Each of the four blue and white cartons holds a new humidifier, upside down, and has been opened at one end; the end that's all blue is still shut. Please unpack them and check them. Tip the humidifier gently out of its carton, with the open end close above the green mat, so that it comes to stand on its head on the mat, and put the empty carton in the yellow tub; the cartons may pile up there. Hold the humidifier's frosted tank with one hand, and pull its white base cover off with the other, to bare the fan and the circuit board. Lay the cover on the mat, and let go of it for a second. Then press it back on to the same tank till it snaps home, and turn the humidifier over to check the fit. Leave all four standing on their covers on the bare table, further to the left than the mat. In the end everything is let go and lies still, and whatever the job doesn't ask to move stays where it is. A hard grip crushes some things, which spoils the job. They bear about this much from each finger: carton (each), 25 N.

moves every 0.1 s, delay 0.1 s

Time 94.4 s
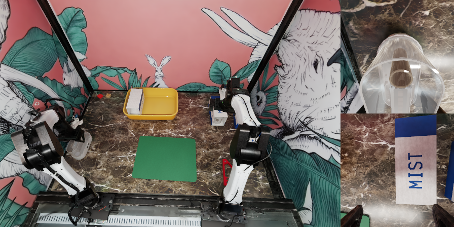C553 R569682397493593537600509496094 L372704353502600491600497492061

R517509507494500492500 L489503495497497505490
R516510505494501493500 L489503495497497505490
R515510503494501494500 L489503495497497505490
R515510502495501494500 L489503495497497505490
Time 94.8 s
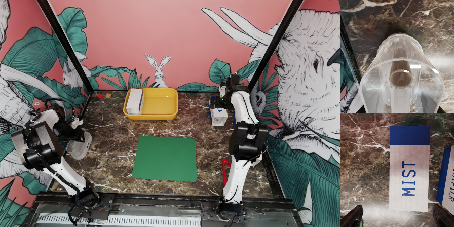C553 R571682400497593536600504498094 L372704353502600491600497492061

R515509503495501494500 L489503495497497505490
R514509503495502495500 L489503495497497505490
R512509502495502496500 L489503495497497505490
R510510498495503497500 L489503495497497505490
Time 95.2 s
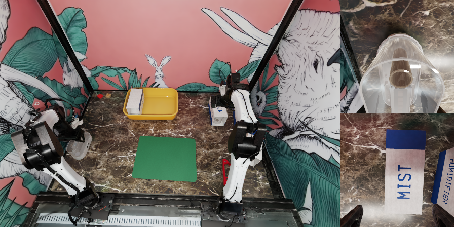C553 R573682402500594535600500500094 L372704353502600491600497492061

R509511496495503498500 L489503495497497505490
R509511497496503498500 L489503495497497505490
R508510498496503498500 L489503495497497505490
R507509499497503498500 L489503495497497505490
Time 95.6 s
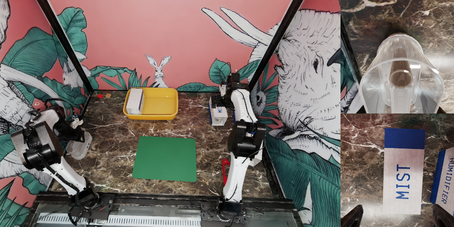C553 R574683402501594534600499500094 L372704353502600491600497492061

R504506499498502499500 L489503495497497505490
R502502499 L489503495497497505490
L489503495497497505490
L489503495497497505490
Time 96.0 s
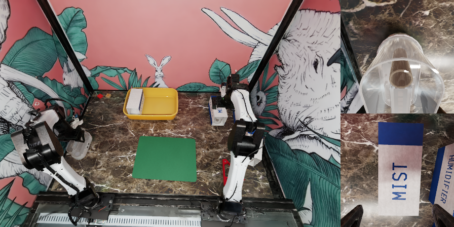C553 R575685401502595531600498499094 L372704353502600491600497492061

L489503495497497505490
L489503495497497505490
R501503506501501500500 L495503497498498502520
R503507512502501500500 L501502499499500499520
R503517516 L502497498499500499518
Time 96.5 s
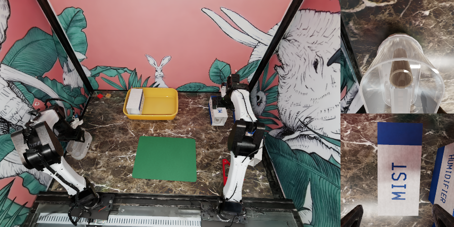C553 R576685402503595531600498498094 L372704354502600492600497492070

R503526518 L503492493
R502530517 L501479492499498501500
R502530516 L500469493501498503500
R501526512501500500500 L498464495502498504500
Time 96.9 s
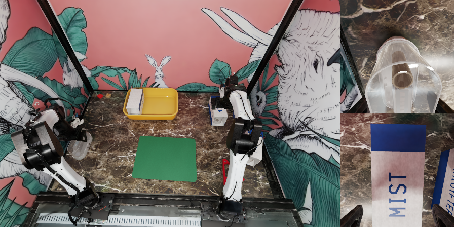C553 R576692406503595532600498498094 L373703354504600493599495490079

R500523510 L497462496503497504500
R500519508 L497468495502497504500
R500516507 L498474492500497503500
R499515505 L498477491499497503500
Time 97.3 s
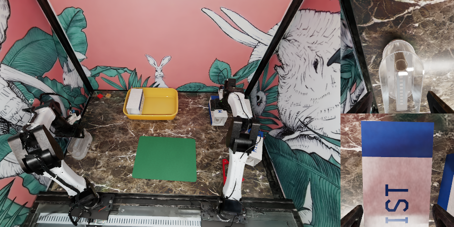C553 R577697408503595532600498498094 L372694356501600499599499489079

R499515504 L498478492500497503500
R499515503 L497479493500497503500
R499515503499500500500 L497479493500497503500
R499515503 L497479494500497503500
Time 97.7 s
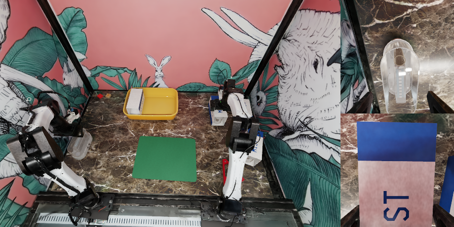C553 R577699409503594533600498498094 L372692356501600500599499489079

R498515502 L497480494500497503500
R499510503 L498483493500497503500
R498507503 L498486493500497503500
R498506502 L498488492499497503500
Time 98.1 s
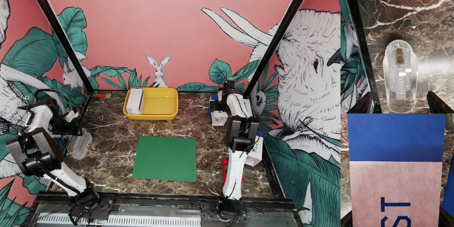C553 R577701409503595532600498497094 L372689356500600501599500489079

R498506502 L498489493499497502500
R498506502 L498490492499497502500
R498506502 L497490493499497502500
R498506501 L497490494499497502500
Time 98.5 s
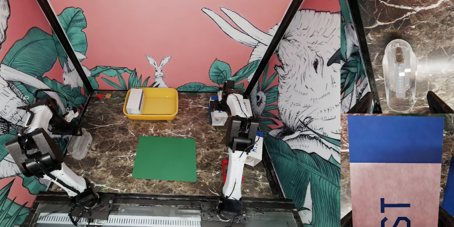C553 R577701410503595532600498497094 L372688355500600502599500489079

R498505500 L496493495499497502500
R498503500 L496497496499497502500
R499502500 L497500497498498502500
L497501498
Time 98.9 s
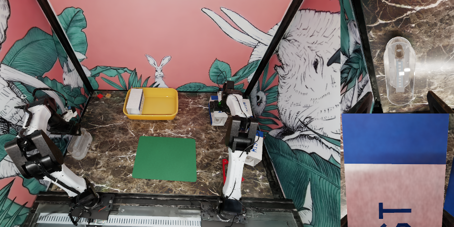C553 R577703410503595532600498497094 L372686354499600501600501491079

L498501500
L499501501
hold
L500502501
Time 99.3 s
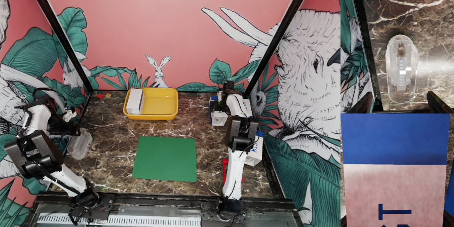C553 R577703410503595532600498497094 L372686354498600500600502492079

L500502501
L501502501
L500502501
L501501501
L501501501
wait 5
R500499499500500500495
R500499499500500500495
R500499499500500500494
R500499500500500500494
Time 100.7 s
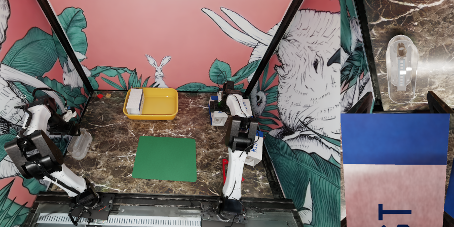C553 R577703410503595532600498497090 L372686354498600500600502492079

R500499500500500500494
R500500499500500500494
R500500500500500500494
R500500500500500500494
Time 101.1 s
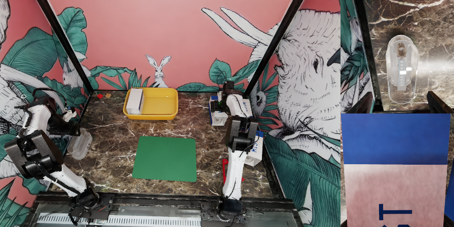C553 R577703410503595532600498497082 L372686354498600500600502492079

R500499500500500500494
hold
hold
hold
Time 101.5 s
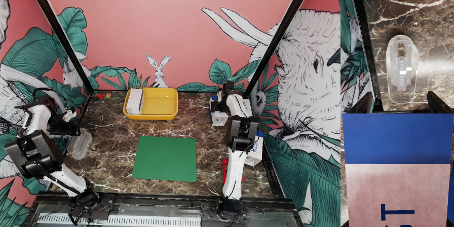C553 R577703410503595532600498497079 L372686354498600500600502492079

R500499500500500500507
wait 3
R500486502502500500500
R501474504504501500500
R497461505508501500500
R493450507512501499500
R483452498512501499500
R472454488512500499500
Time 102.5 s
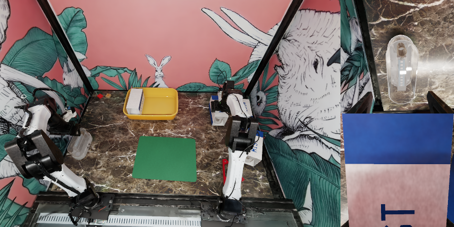C553 R577701409503595531600498496079 L372686354498600500600502492079

R463459482511499500500
R472465492511499500500
R475470494512499500500
R476474492512500500500
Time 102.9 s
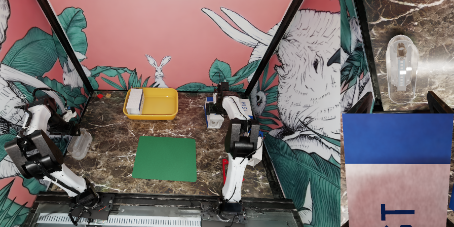C553 R566697400502595532600498498079 L372686354498600500600502492079

R471475483510500500500
R474471491511500500500
R471469493512499501500
R472471491513500501500
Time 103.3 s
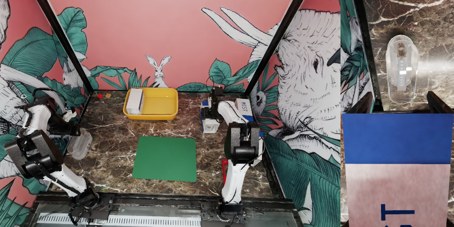C553 R558697392502595532600498499079 L372686354498600500600502492079

R469474483511500501500
R475474489510501501500
R474474491511501501500
R474475490512501501500
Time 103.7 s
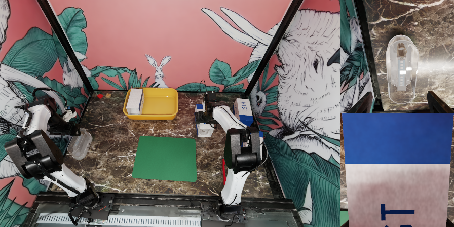C553 R549696385501594534600498501079 L372686354498600500600502492079

R470478482511501501500
R474477489510500501500
R474476491511501502500
R474477489511502502500
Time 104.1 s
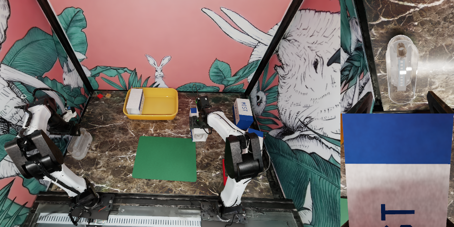C553 R541695377501594535600498503079 L372686354498600500600502492079

R470479481510502501500
R474478487509501502500
R474478489510501502500
R475480487510502502500
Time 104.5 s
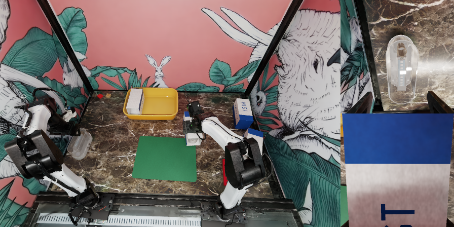C553 R531694370500593537600498505079 L372686354498600500600502492079

R472482480509502502500
R475481486509501502500
R475480488509502503500
R476481486509503502500
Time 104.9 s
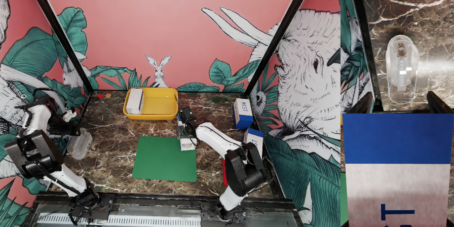C553 R523694362500592538600498507079 L372686354498600500600502492079

R472483480509503502500
R476483484508502503500
R477483485508502503500
R477483484508503503500
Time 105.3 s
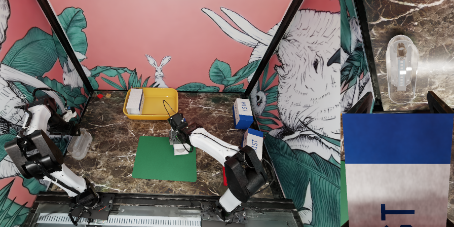C553 R513693355499592540600498509079 L372686354498600500600502492079

R473483479508502502500
R478484483507501502500
R478482486509502503500
R476480488511502504500
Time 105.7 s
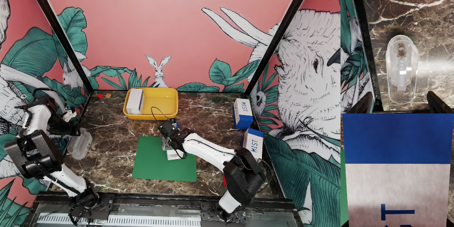C553 R504693348497591542599498511079 L372686354498600500600502492079

R469478485513502505500
R475480490511501505500
R479480490516502507500
R480479489522503508500
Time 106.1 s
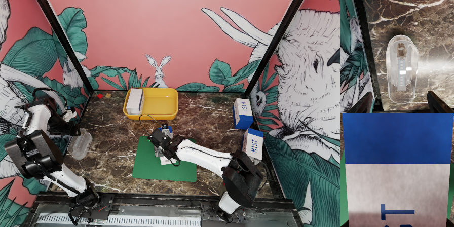C553 R496692341495589546599498514079 L372686354498600500600502492079

R488483481527503508500
R493485477529502509500
R501479485531504511500
R502471493532506512500
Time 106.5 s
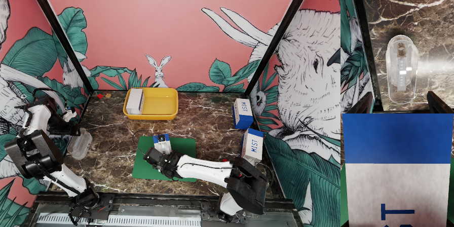C553 R494696330493580560598495518079 L372686354498600500600502492079

R500465495532507514500
R500464494532507515500
R503467490531508515500
R505470488531508514500
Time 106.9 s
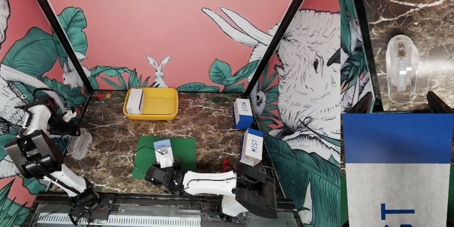C553 R495694322488561578598496518079 L372686354498600500600502492079

R506471486530508514500
R507472485530508515500
R508474484529508515500
R508478483528508514500
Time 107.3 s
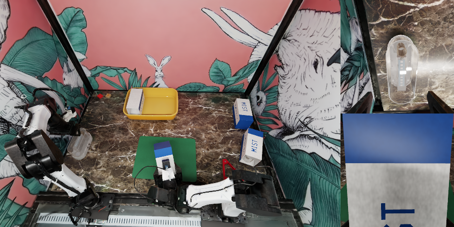C553 R496693316484543589598497519079 L372686354498600500600502492079

R507487481525505510500
R506493479523502506500
R503492486515501504500
R499487495509500502500
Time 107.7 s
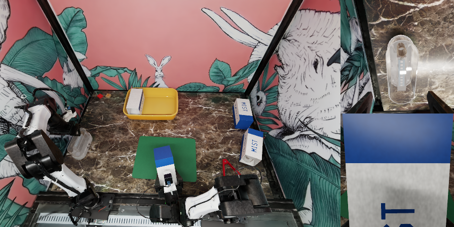C553 R497695308481521596598495520079 L372686354498600500600502492079

R500481508503502501500
R504482515500502498500
R504479522496502498500
R502478525493502498500
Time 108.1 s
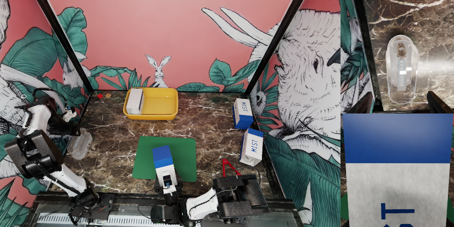C553 R496691310482520596598495519079 L372686354498600500600502492079

R498479528490502497500
R494479529488502497500
R494482532486502497500
R495486531485501497500
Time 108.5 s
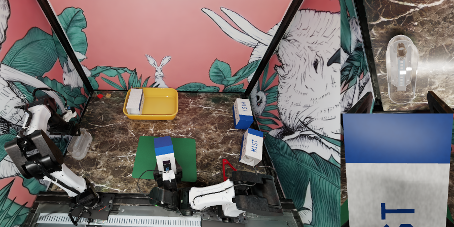C553 R496685320487530595599497515079 L372686354498600500600502492079

R497491533483501497500
R497493534481501498500
R497495537480502499500
R497499538479502499500
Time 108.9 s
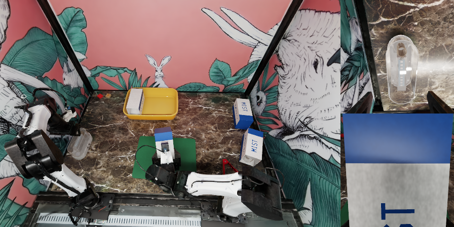C553 R495681333492545589599497510079 L372686354498600500600502492079

R497507538479501499500
R497511537479500499500
R497508524485499500500
R495507524488498501500
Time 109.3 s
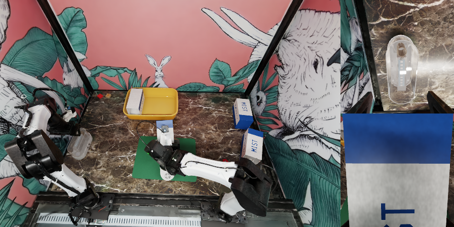C553 R495683348498564577600498504079 L372686354498600500600502492079

R495507527489498501500
R494506533491499501500
R496505537494499501500
R496501532
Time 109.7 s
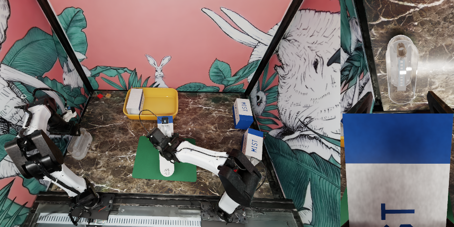C553 R495688356500573569600498503079 L372686354498600500600502492079

R495496530501497501500
R494490533502498501500
R493485535503498501500
R493484529503498502500
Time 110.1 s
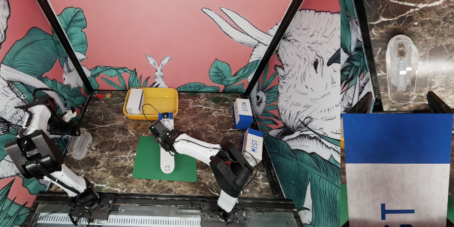C553 R495690363501575566600496503079 L372686354498600500600502492079

R496484523502498501500
R497486518
R497486517
R498488515
